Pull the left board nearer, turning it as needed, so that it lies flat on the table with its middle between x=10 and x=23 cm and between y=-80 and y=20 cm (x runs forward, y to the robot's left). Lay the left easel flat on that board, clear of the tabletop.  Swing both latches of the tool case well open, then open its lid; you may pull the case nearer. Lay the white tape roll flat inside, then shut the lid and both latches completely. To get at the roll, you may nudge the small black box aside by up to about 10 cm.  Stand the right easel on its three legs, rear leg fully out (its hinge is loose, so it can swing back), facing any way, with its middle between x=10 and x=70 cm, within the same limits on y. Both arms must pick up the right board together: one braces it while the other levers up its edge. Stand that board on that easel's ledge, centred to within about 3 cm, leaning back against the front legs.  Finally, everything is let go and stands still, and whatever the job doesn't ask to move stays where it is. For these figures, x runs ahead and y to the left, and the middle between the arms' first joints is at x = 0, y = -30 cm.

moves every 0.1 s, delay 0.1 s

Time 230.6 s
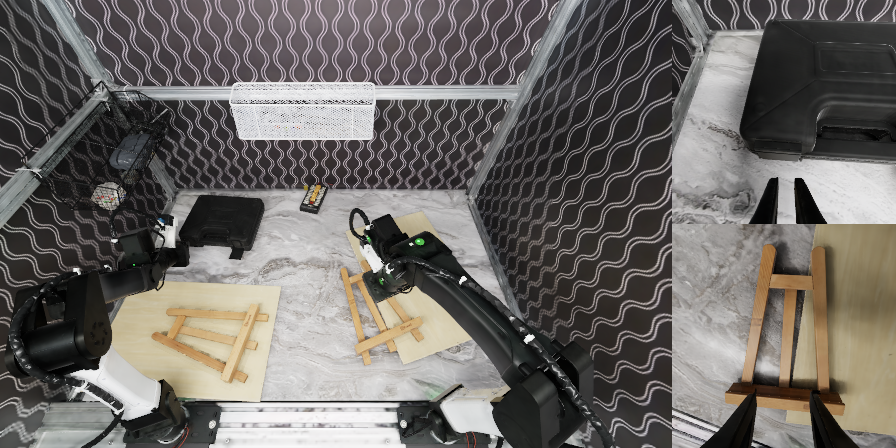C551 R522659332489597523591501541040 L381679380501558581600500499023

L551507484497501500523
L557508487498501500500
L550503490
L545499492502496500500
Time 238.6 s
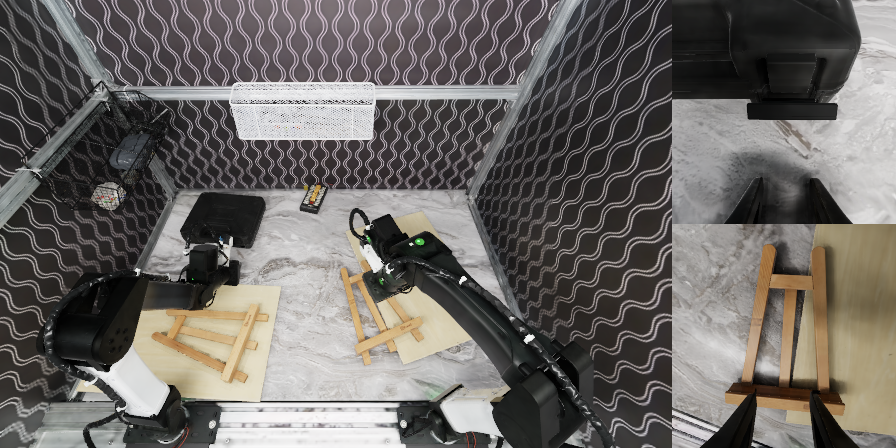C551 R522659332489597523591501541040 L416695372508566575599500490025

L501483513511499499500
L501486510508499499500
L501489508507499499500
L500492506505499500500
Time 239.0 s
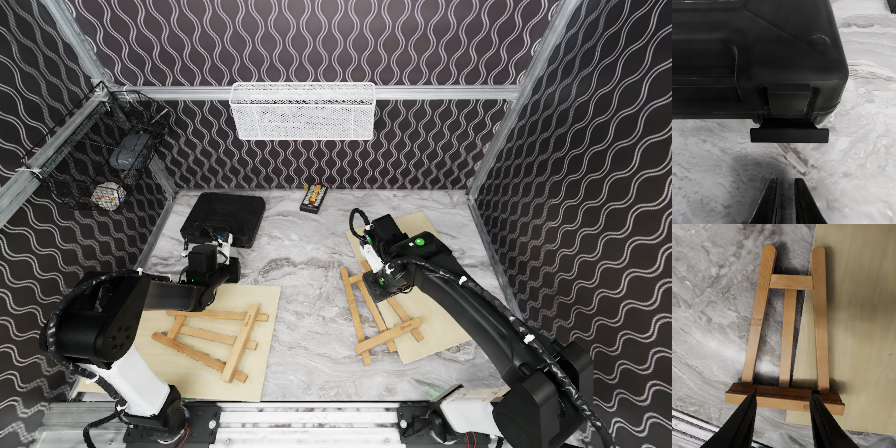C551 R522659332489597523591501541040 L417692375508560579599500490014

L500495504503499500500
L500498502
hold
hold
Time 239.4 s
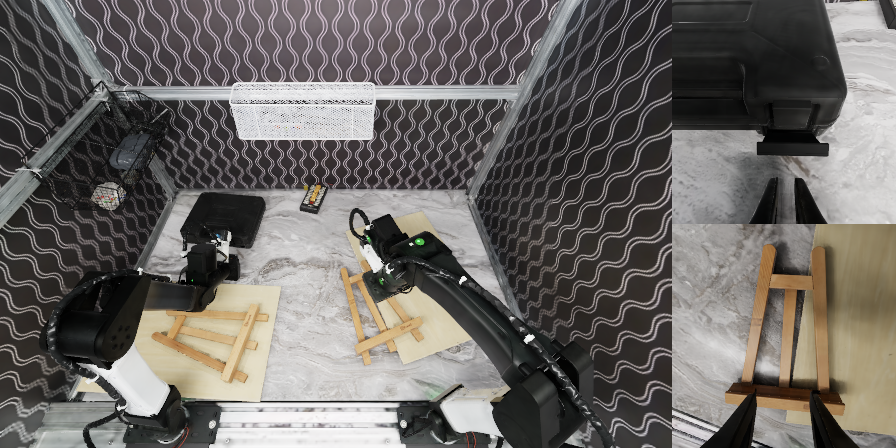C551 R522659332489597523591501541040 L416690376508557582600500491014

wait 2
R497497506503512500508 L503498506
R493495512506524499508 L505496513500499500500
R490492517509533499505 L504495513
R489490523511539499500 L502494510
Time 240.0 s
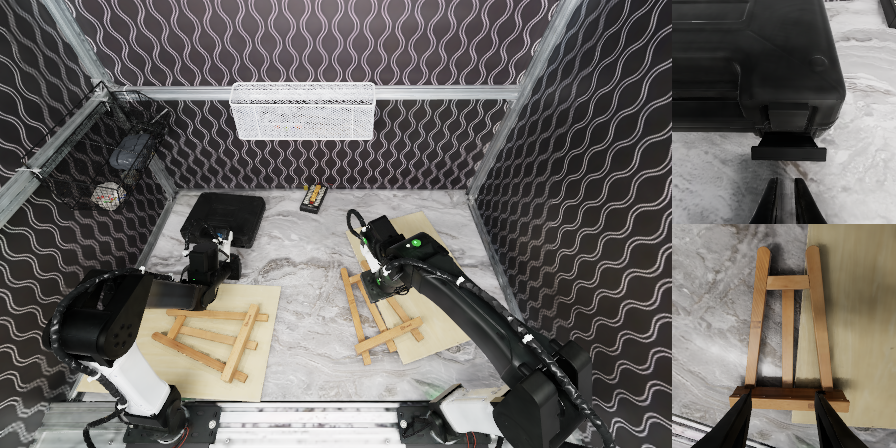C551 R521659332492597525595499532047 L417691377508557582600500491014

R492490526513543499500 L500490510
R494492527513545498500 L500484513
R495497526514546498500 L501477518
R496501524514546498500 L501474518
